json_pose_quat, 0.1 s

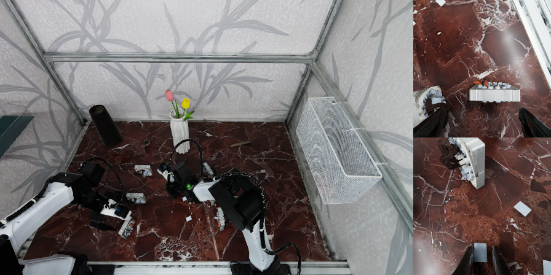R 347 50 18, 44 60 -67, 81 -58 0, 24. L 175 197 92, -10 -46 -88, -94 33 -7, 86. Camera -102 -110 867, 64 -1 -76, 0 -100 1
{"right": {"position": [0.347, 0.050, 0.018], "rotation": [0.186, -0.812, -0.416, -0.364], "gripper": 0.024}, "left": {"position": [0.175, 0.197, 0.092], "rotation": [0.178, 0.555, -0.796, 0.165], "gripper": 0.086}}

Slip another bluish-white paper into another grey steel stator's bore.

{"right": {"position": [0.340, 0.046, 0.011], "rotation": [0.186, -0.812, -0.423, -0.356], "gripper": 0.025}, "left": {"position": [0.156, 0.188, 0.103], "rotation": [0.232, 0.553, -0.784, 0.161], "gripper": 0.088}}
